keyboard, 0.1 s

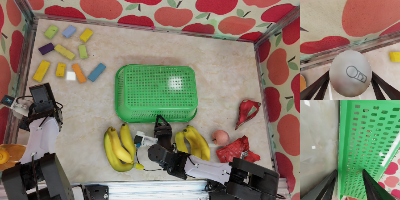R 192 815 135, -9 41 91, -14 -91 39, 57. L -310 805 156, -64 75 18, 29 1 96, 89. Camera 849, 18 95 27, 98 -19 0

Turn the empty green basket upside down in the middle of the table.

R> r2 w2 z32 L> a3 w1
